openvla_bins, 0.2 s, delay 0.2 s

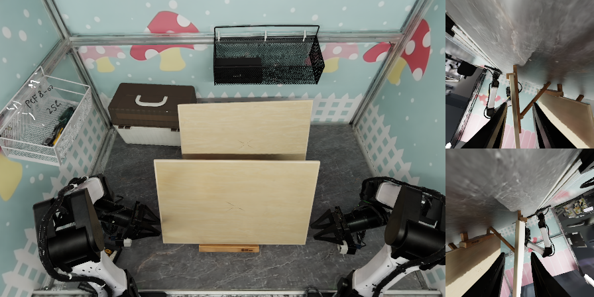R 287 253 790, -89 35 29, -11 45 -88, 40. L -206 245 802, 83 41 37, -11 -53 84, 40. Camera 880, 0 -64 -77

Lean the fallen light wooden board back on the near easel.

129 128 128 129 128 128 111 127 127 128 129 128 127 111
